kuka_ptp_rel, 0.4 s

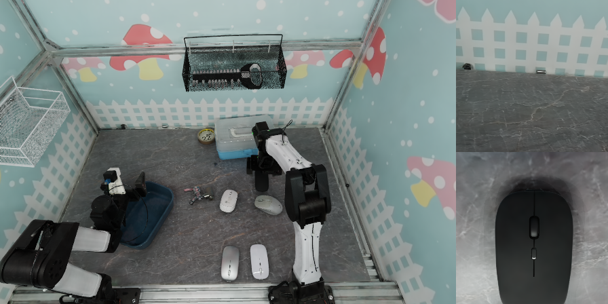R joints 13 120 100 -64 2 15, 423 -218 72, 11 -1 -99, -5 -100 0, 83. L joints -5 88 13 71 -3 -5, 373 279 142, 100 -4 -5, -3 -100 7, 93. Camera -120 -81 888, 63 0 -78, -1 -100 -1

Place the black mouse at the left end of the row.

R: PTP_REL {A1 -0.31, A2 3.24, A3 -4.06, A4 7.11, A5 -0.05, A6 -0.29}
R: GRIP(83.4)
